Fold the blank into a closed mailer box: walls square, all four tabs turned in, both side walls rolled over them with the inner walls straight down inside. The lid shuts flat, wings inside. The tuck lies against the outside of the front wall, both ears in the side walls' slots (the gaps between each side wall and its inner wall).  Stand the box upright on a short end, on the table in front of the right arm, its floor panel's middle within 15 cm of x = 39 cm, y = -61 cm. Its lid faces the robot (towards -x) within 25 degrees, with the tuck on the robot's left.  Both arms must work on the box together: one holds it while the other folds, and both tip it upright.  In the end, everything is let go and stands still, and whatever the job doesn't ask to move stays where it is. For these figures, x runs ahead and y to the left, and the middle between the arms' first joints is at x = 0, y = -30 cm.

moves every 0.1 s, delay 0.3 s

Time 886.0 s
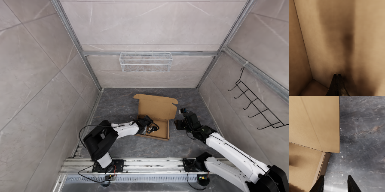C549 R564671336479577560598518511038 L497695336506589544488545411000

R496481513512495503500 L491522477488502503500
R495482511510496502500 L491522478488502503500
R495483509508497502500 L491521478488502503500
R496485508507498502500 L491521477488502503500
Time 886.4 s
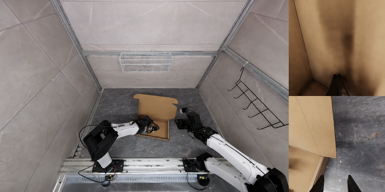C549 R566670338476573564597519515038 L497695336506589544488545411000

R497485508507498502500 L491522478488502503500
R497485508507499502500 L491522478488502503500
R498486507506499501500 L491521478488502503500
R498489505505499501500 L491522477488503503500
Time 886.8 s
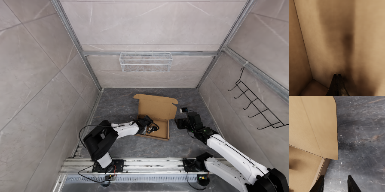C549 R565670339474571565597520517038 L497695336506589544488545411000

R499493503503500500500 L491521478489502503500
R499495502 L491521478488502503500
R500497501 L491522478488502503500
R500498501 L491522477488503503500
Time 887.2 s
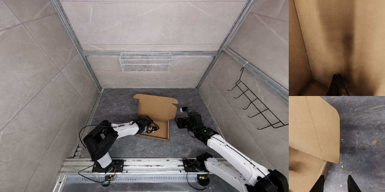C549 R565667340473568568596520519038 L497695336506589544488545411000

R500498501 L491521477488503503500
R500498501 L491522477488502503500
L491522478488502503500
L491522477488502503500
L491522477488502503500
L491521478488503503500
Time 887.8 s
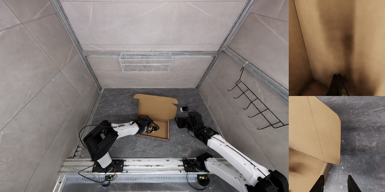C549 R565666341472567569596520519038 L497695336506589544488545411000

L491522478488502503500
R496506512501500500500 L491522477488502503500
R492511523502499500500 L491522477488502503500
R488514534504499500500 L491521478488502503500
R487512538507499500500 L491521478488502503500
R483500531508499501500 L491522477488503503500
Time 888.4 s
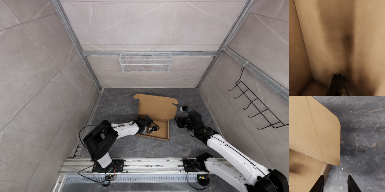C549 R564667342473567569596520519038 L497695336506589544488545411000

R480492522508499501500 L491521478488503503500
R480485504507499501492 L491522477488502503500
R482485490505499501492 L491522477488502503500
R490491488502500501495 L491522477488502503500
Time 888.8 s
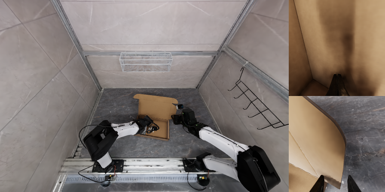C549 R561674351474568569596518519038 L497695336506589544488545411000

R486493485500499502481 L491522477488503503500
R488499485498500501481 L491522477488503503500
R491503486497501500490 L491522477488503503500
R497503490495508496495 L491522477488503503500
